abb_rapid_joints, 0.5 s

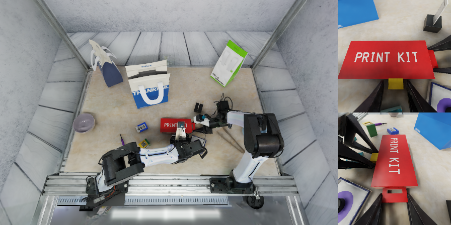R joints 4 113 53 -25 -55 -84, 305 -149 13, 1 83 -56, 100 -2 0, 46. L joints -71 119 73 -26 -41 -62, 248 -55 28, 71 1 -71, -1 -100 -2, 43. Camera 0 0 850, 43 0 -90, 0 -100 0
T_ROB_R: MoveAbsJ [3.8,113.2,52.8,-25.0,-55.5,-83.6], vmax, fine, tool0;
T_ROB_R: g_MoveTo 45.9;
T_ROB_L: MoveAbsJ [-70.9,118.9,72.7,-26.3,-41.1,-62.5], vmax, fine, tool0;
T_ROB_L: g_MoveTo 42.5;

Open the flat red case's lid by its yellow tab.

T_ROB_R: MoveAbsJ [3.9,113.5,53.1,-25.6,-53.9,-84.1], vmax, fine, tool0;
T_ROB_R: g_MoveTo 0.0;
T_ROB_L: MoveAbsJ [-70.9,118.9,72.8,-26.6,-40.9,-62.5], vmax, fine, tool0;
T_ROB_L: g_MoveTo 21.2;
